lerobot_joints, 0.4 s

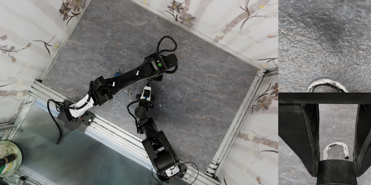R joints 57 124 42 70 39 8, 337 24 59, 94 29 -18, 30 -95 1, 0. L joints -34 142 133 -82 5 -50, 389 28 65, -5 -4 -100, 25 -97 2, 31. Camera 234 31 920, 5 2 -100, 48 -87 1
{"right_j1.pos": 56.9, "right_j2.pos": 124.4, "right_j3.pos": 41.9, "right_j4.pos": 69.9, "right_j5.pos": 39.2, "right_j6.pos": 7.8, "right_grip.pos": 0, "left_j1.pos": -34.1, "left_j2.pos": 142.2, "left_j3.pos": 133.1, "left_j4.pos": -81.8, "left_j5.pos": 5.2, "left_j6.pos": -49.6, "left_grip.pos": 33}

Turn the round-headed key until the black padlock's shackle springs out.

{"right_j1.pos": 59.4, "right_j2.pos": 120.6, "right_j3.pos": 37.5, "right_j4.pos": 69.3, "right_j5.pos": 43.8, "right_j6.pos": 9.3, "right_grip.pos": 0, "left_j1.pos": -33.6, "left_j2.pos": 142.4, "left_j3.pos": 133.7, "left_j4.pos": -80.3, "left_j5.pos": 3.2, "left_j6.pos": -49.3, "left_grip.pos": 20}
